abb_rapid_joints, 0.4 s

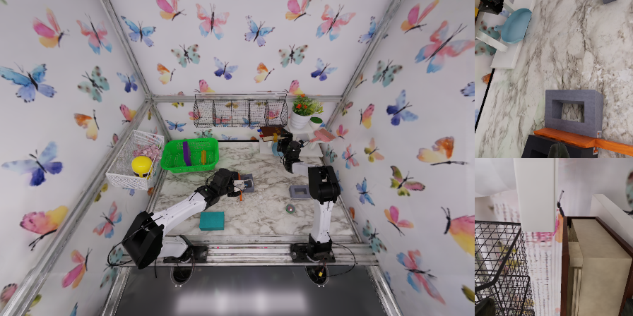R joints 8 125 80 47 2 89, 618 -227 214, 100 9 3, 3 1 -100, 91. L joints -39 76 48 -5 7 48, 292 38 185, 56 -62 -55, -79 -19 -59, 0. Camera -124 59 888, 64 0 -77, 0 -100 0
T_ROB_R: MoveAbsJ [8.2,124.7,79.9,46.5,2.1,89.3], vmax, fine, tool0;
T_ROB_R: g_MoveTo 91.0;
T_ROB_L: MoveAbsJ [-39.3,76.4,48.3,-5.4,6.9,48.5], vmax, fine, tool0;
T_ROB_L: g_MoveTo 0.0;

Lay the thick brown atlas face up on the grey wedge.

T_ROB_R: MoveAbsJ [8.3,127.4,81.0,45.4,2.1,89.2], vmax, fine, tool0;
T_ROB_R: g_MoveTo 71.6;
